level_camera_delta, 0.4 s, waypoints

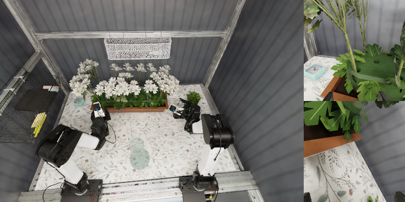R 191 779 594, -38 26 89, 44 -79 42, 91. L -311 718 518, -34 2 94, 94 3 33, 47. Camera 880, 1 78 63, 100 -2 0

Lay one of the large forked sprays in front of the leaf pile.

R480503520531461457476 L497486501506496500499
